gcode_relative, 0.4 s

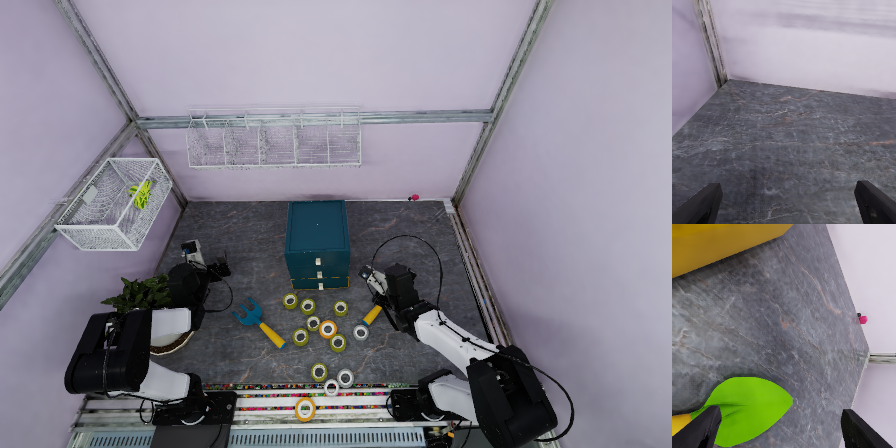R 324 -227 95, 78 3 -63, 54 -53 65, 86. L 398 338 129, 96 10 -27, 12 -99 7, 92. Camera -115 -65 899, 64 0 -77, -1 -100 -1

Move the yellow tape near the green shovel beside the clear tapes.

T1 G91 G1 X-11.0 Y25.2 Z-0.6 A-9.0 B6.5 C11.7 S84.4
